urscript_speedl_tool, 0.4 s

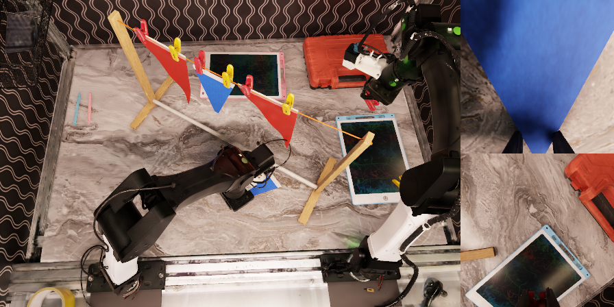R 333 649 416, -16 97 20, 62 -6 78, 14. L 0 852 203, -4 100 -3, 56 -1 -83, 27. Camera 866, -1 93 37, 100 1 0

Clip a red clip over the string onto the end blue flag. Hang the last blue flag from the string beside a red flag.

speedl(in_tool([0.064, -0.065, -0.080, -0.01, 0.30, 0.03]), a=5) # right
rq_move(255) # right
speedl(in_tool([-0.059, 0.014, -0.004, 0.01, -0.01, 0.00]), a=5) # left
rq_move(233) # left
